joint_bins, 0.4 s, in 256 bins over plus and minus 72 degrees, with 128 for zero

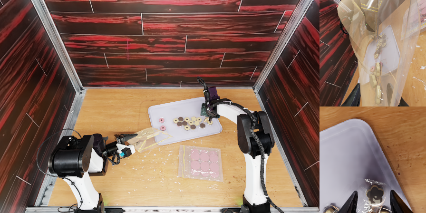R joints 11 126 91 -25 12 22, 520 -226 38, 50 -11 -86, -22 -98 0, 46. L joints 2 105 18 75 63 61, 310 164 107, 47 -88 -10, -61 -24 -76, 36. Camera -126 52 899, 63 0 -78, 0 -100 0

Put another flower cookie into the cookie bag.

128 128 127 129 128 128 118 128 128 128 128 128 128 92
